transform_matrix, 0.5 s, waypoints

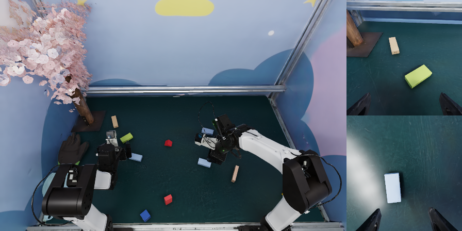R 312 -129 76, 19 26 -95, 91 -41 7, 64. L 377 314 65, 91 9 -41, 9 -100 -2, 96. Camera -112 56 876, 63 -1 -77, -1 -100 0
right matrix: 0.371 0.910 0.185 0.312 0.875 -0.409 0.259 -0.129 0.311 0.066 -0.948 0.076; gripper: 0.064
left matrix: 0.409 0.089 0.908 0.377 0.019 -0.996 0.089 0.314 0.912 -0.019 -0.409 0.065; gripper: 0.096

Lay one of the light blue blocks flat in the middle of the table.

right matrix: 0.315 0.946 0.076 0.299 0.917 -0.324 0.235 -0.117 0.247 -0.004 -0.969 0.075; gripper: 0.063
